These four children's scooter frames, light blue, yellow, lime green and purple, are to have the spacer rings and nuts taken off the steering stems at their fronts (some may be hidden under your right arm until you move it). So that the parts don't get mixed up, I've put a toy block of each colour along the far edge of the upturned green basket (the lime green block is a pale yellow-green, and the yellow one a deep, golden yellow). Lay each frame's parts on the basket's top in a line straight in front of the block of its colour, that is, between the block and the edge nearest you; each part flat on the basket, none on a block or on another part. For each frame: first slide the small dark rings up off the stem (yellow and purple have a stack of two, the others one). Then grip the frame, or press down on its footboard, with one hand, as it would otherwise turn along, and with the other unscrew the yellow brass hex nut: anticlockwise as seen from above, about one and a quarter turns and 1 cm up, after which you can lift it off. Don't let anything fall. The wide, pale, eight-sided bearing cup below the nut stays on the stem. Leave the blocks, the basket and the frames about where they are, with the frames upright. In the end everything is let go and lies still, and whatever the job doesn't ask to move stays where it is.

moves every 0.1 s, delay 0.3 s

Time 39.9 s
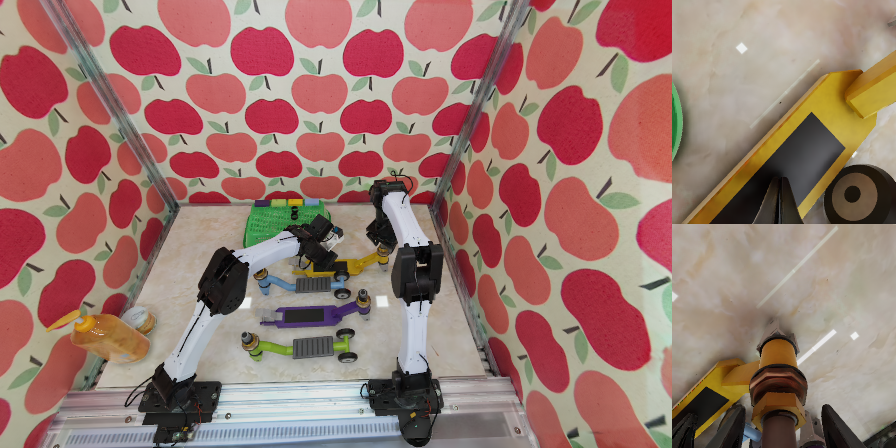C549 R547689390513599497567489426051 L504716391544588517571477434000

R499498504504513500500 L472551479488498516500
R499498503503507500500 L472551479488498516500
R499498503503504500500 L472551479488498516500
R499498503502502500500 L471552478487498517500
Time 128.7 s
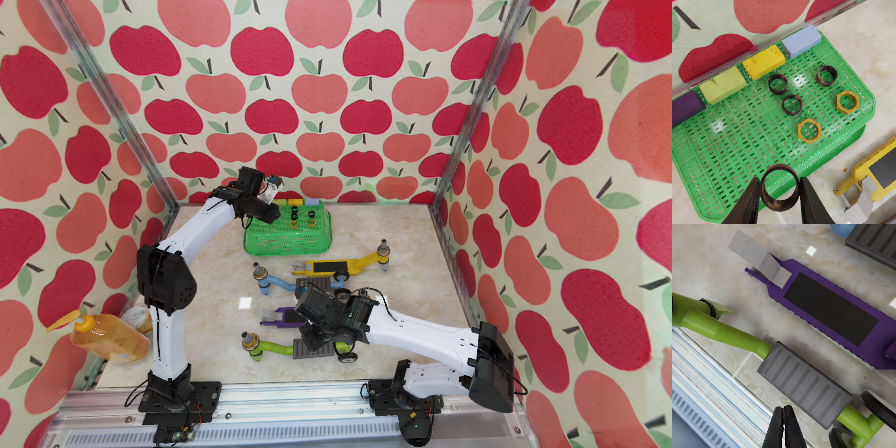C549 R488690320459589519577523560000 L454678420529580553588499453027

L487532518497491502490
L487537509496494503490
L488537508498496502490
L489535508499497502490
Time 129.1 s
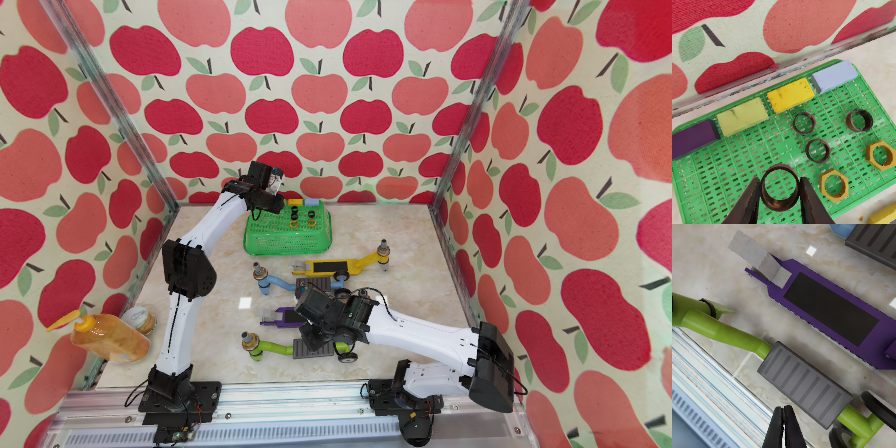C549 R488690320459589519577523560000 L455681432523578558593499464027

L490529508500497501490
L491515510502497501490
L491510511503497500490
L491507509502497500490
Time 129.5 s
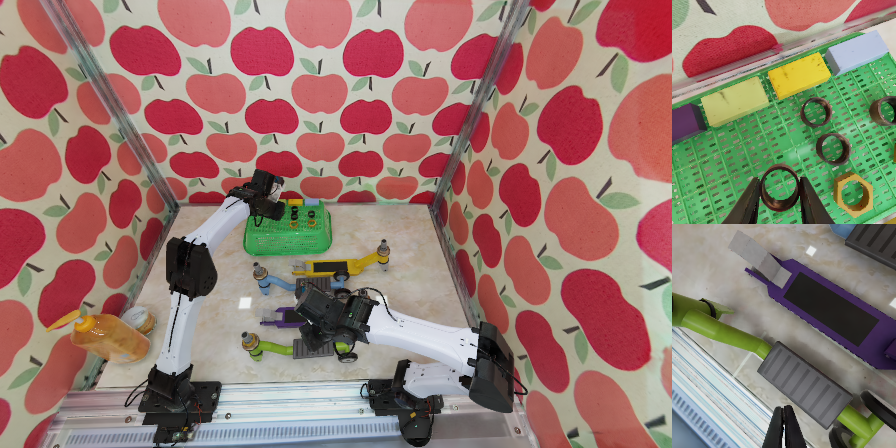C549 R488690320459589519577523560000 L454691431521582554594499465027

L490509507501497501490
L490507506
L490507506
L490507506
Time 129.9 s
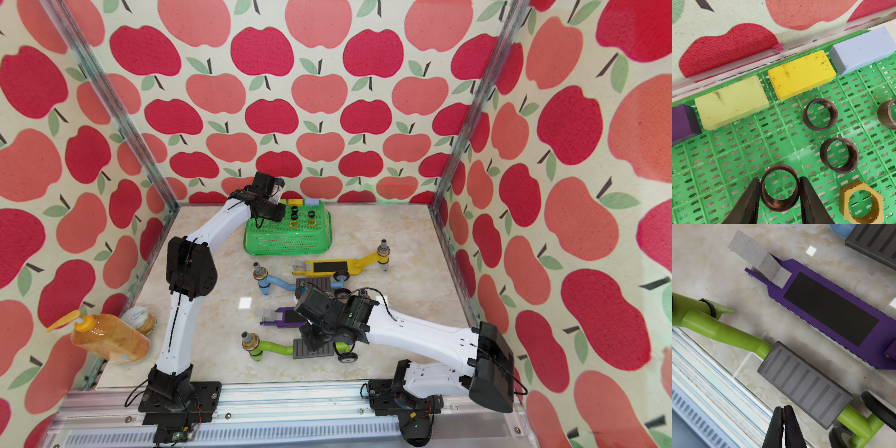C549 R488690320459589519577523560000 L454692432521581555594499466027

L490507506
L491507505
L494507503
L498507501
L501506500
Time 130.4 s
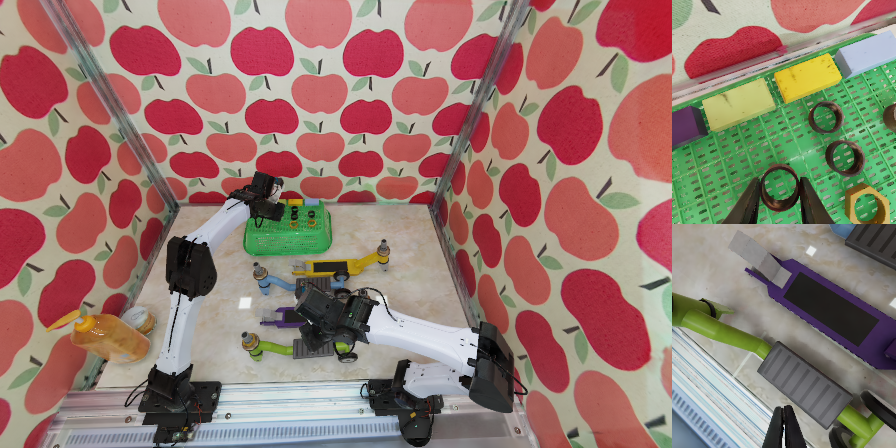C549 R488690320459589519577523560000 L453692433520580556594500467027

L501505500
L501504500
L501503499
L501501499
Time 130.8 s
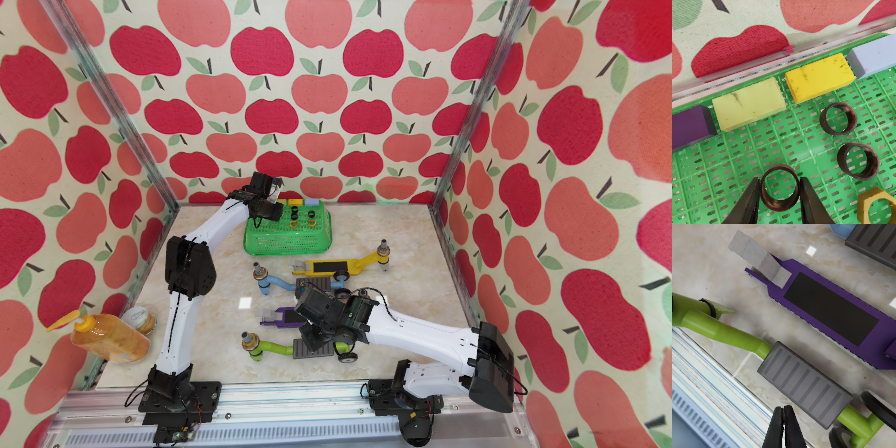C549 R488690320459589519577523560000 L451693434518580557595501468027

hold
hold
hold
hold
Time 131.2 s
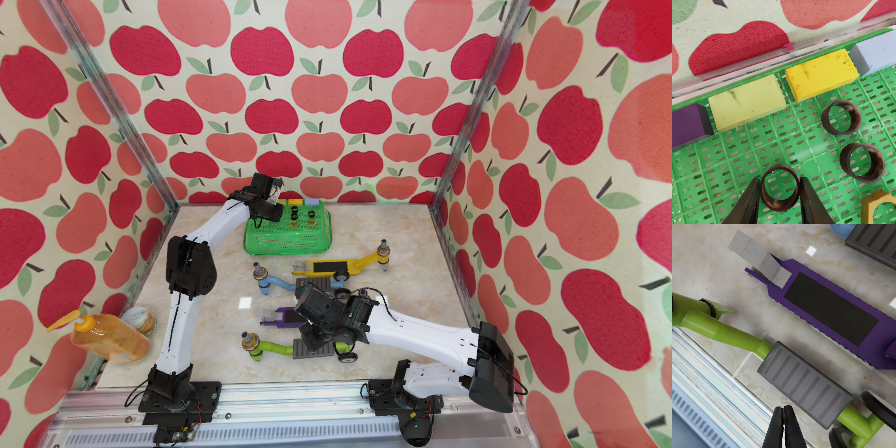C549 R488690320459589519577523560000 L451694434518581556595501468027

hold
L501499499500501500508
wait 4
L500499500500500500519
L500499500500500500519
L500499500500500500511
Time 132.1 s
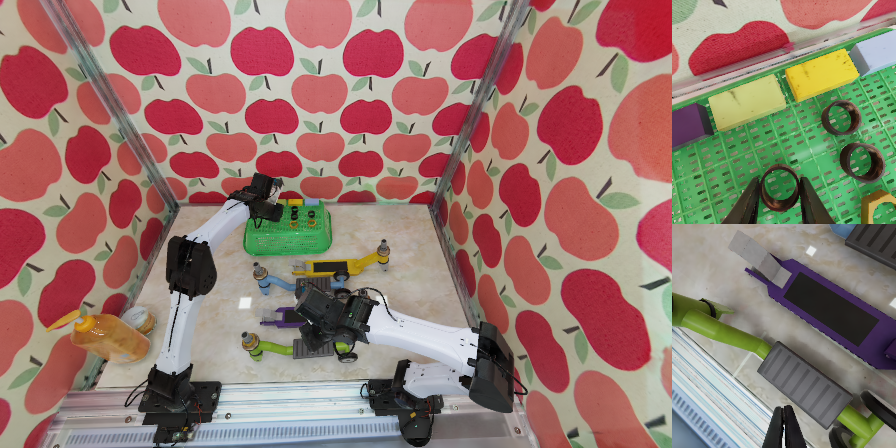C549 R488690320459589519577523560000 L451694434518581556595501468028

hold
hold
hold
L500485499
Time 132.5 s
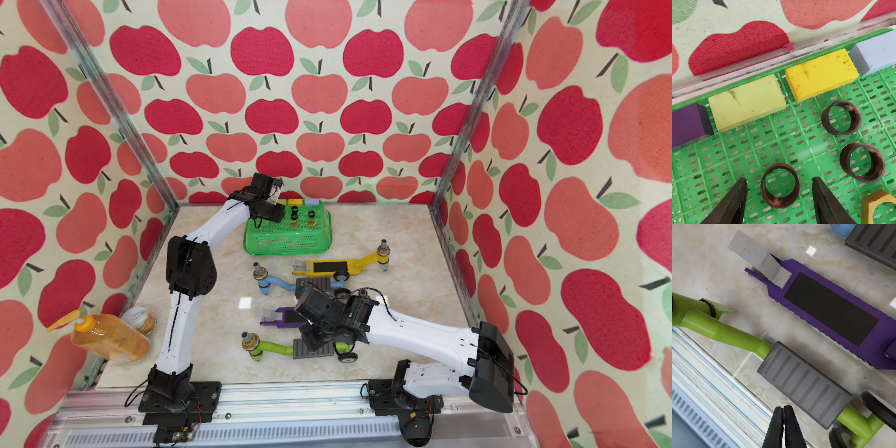C549 R488690320459589519577523560000 L451694434518581556595501468046

L500471499
L500461493501504501500
L500462486501508503500
L497476468498516507500
L498472456499523509500
L498459440502534511500
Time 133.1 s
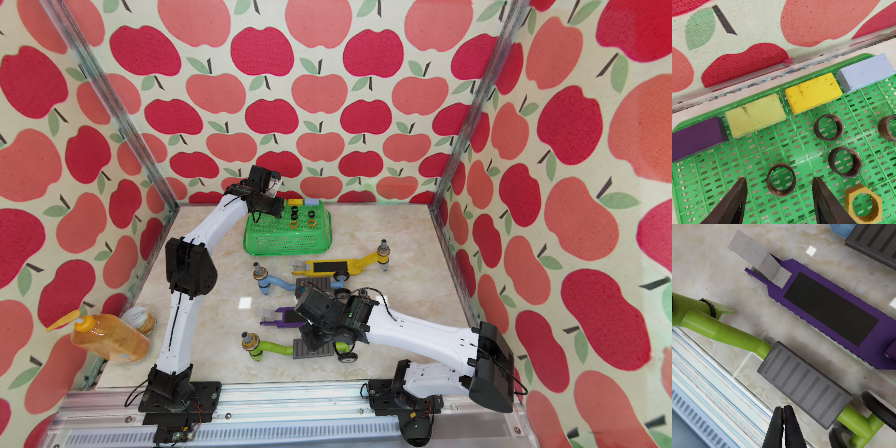C549 R488690320459589519577523560000 L451686435519579558595501468046

L500449431505542512500
L500449422506549513507
L500455416505553515507
L501467410504557517506
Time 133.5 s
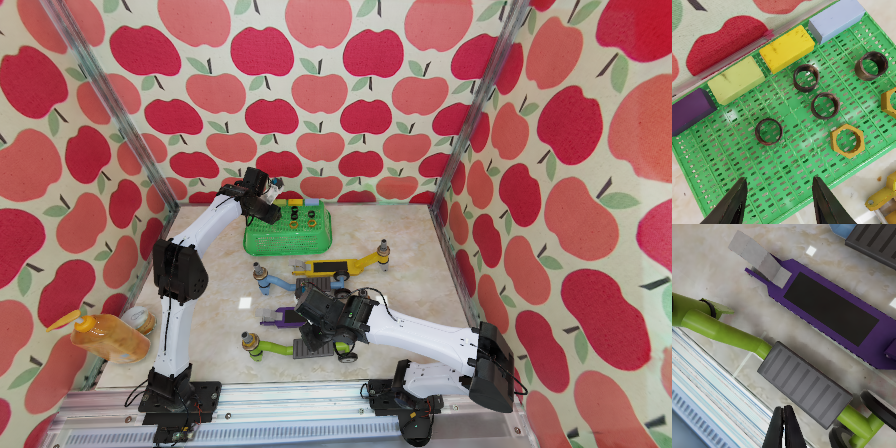C549 R488690320459589519577523560000 L450683421522584549585508448046

L502476406502559518500
L501486402500561519500
L499491400500561520500
L497497398500561520506
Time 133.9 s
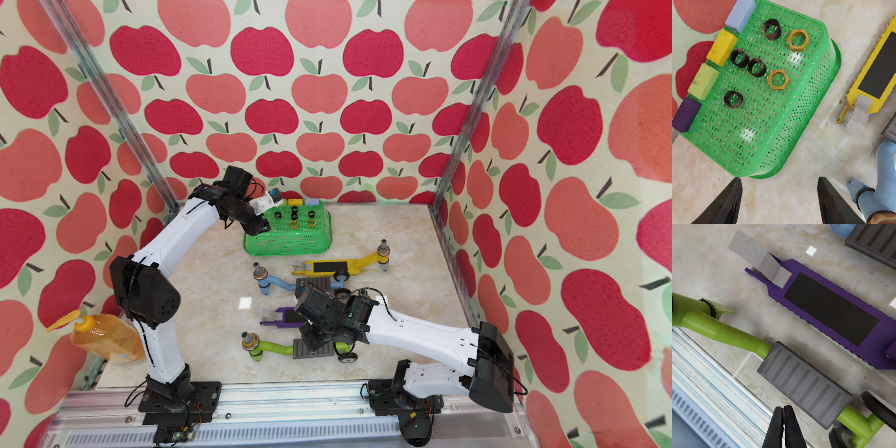C549 R488690320459589519577523560000 L449670398531586540548522415054

L495500396500561520506
L492501398500561520505
L489502400500560520500
R500516500 L486503406501556520500
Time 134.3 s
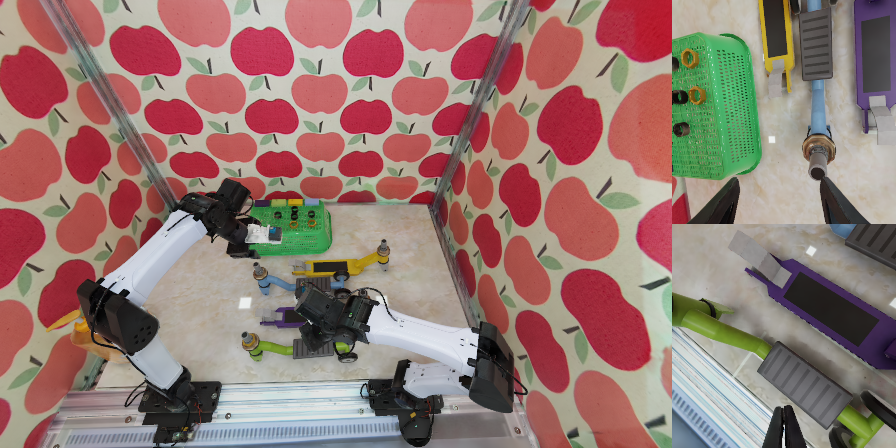C549 R488690320459589519577523560000 L451667370532592522488527404058

R500531500 L484504411502553519500
R500544500 L483506424503546516505
R495546502 L483507435505540514505
R490534505502499503500 L484512453501527512500
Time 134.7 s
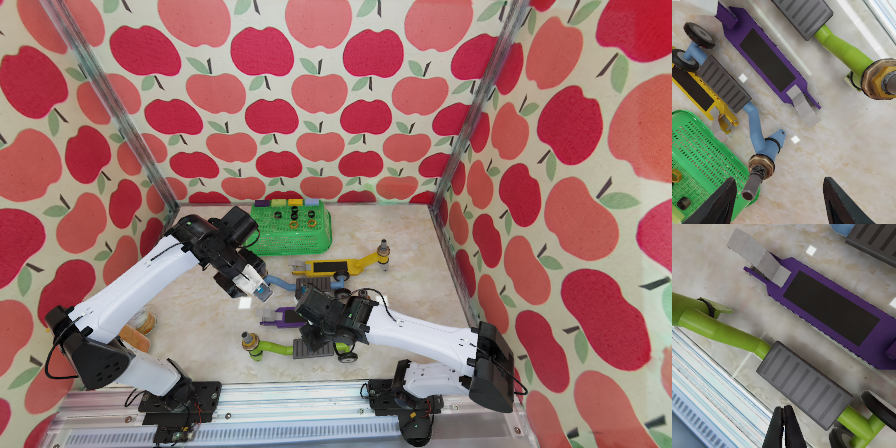C549 R488692320459589519577522560000 L453667340523597507432521430061

R488524506502499504500 L486516466498516512500
R487512507503500505500 L488522478497507510500
R489510506503500505500 L489525482497503508500
R492507504502500503500 L492517487497501505500
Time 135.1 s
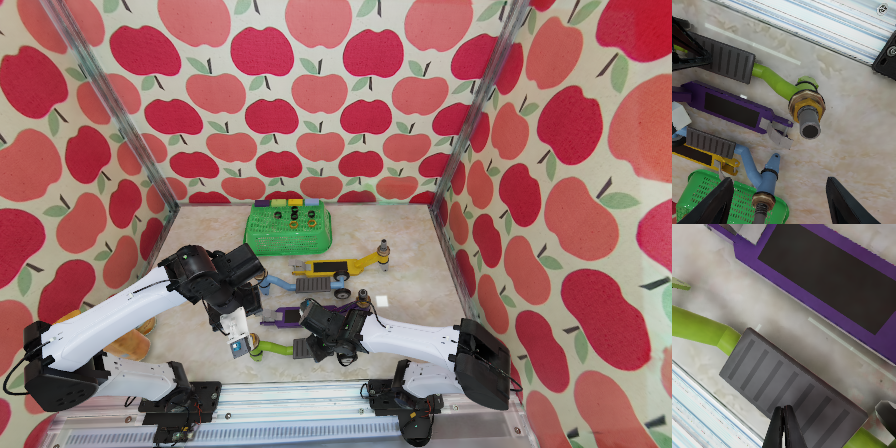C549 R491707319463591517578520560000 L452669321514599504408514464065

R494504503 L495506493
R495501503 L496498496
R496502502 L495498495
R497502502 L494498495
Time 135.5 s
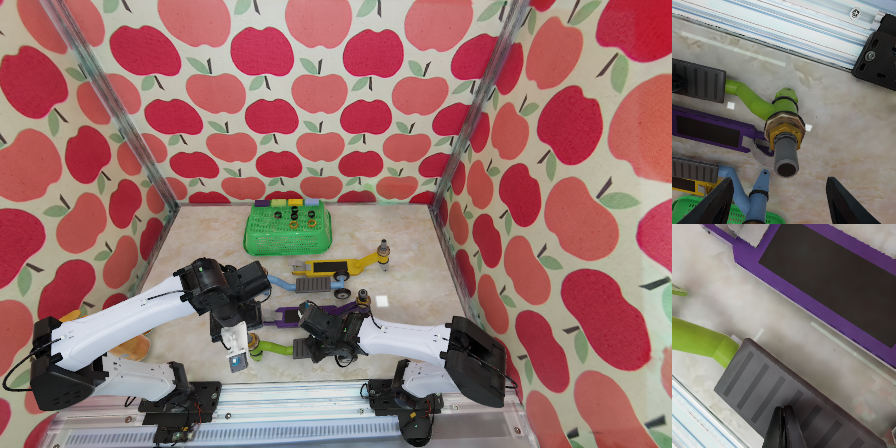C549 R489710319460590518577522560000 L450677316506600500405505469065

R497502502 L494498494
R498502501 L494499494
L495500495
L496501497
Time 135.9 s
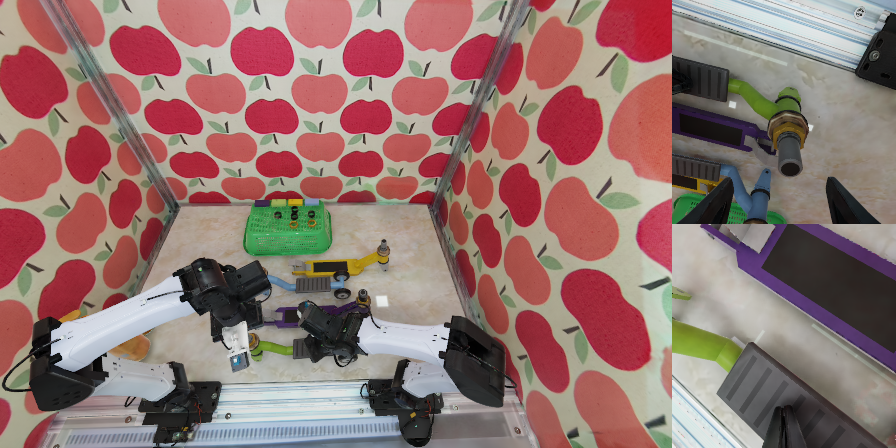C549 R488710320459589519577523560000 L450676317507600501405507469065

L497501498
L498501498
hold
hold
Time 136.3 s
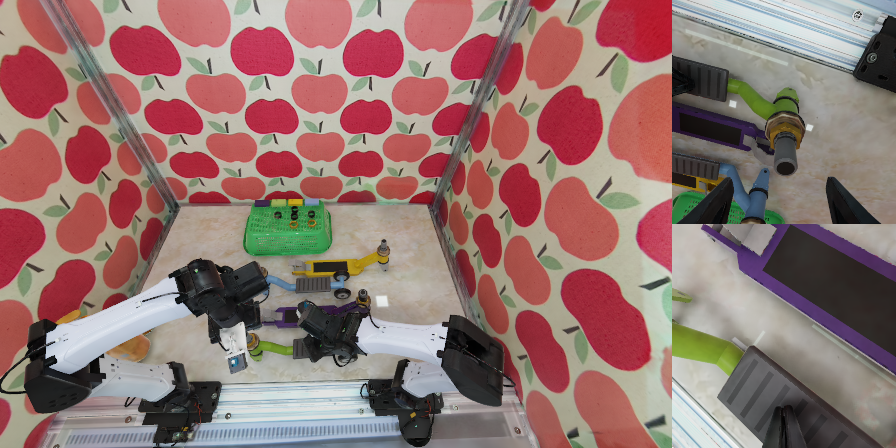C549 R488710320459589519577523560000 L450676316507600501405507468065

hold
hold
R500501500 L501509499
L502518499
